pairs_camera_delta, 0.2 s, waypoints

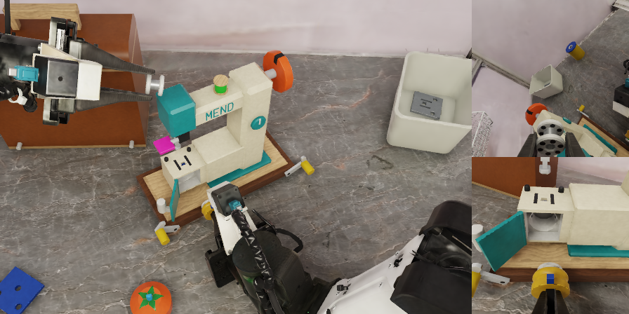R -26 95 690, -46 -48 75, 87 -41 27, 6. L -102 -78 482, 95 10 28, -15 97 18, 21. Camera 681, 4 -59 -81

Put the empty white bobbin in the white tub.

R: position x=-12 y=-25 z=-15 rotation rx=+3.3 ry=-4.7 rz=+3.6 grip=-6 | L: position x=+0 y=+0 z=+0 rotation rx=-0.1 ry=+0.0 rz=+0.0 grip=-10
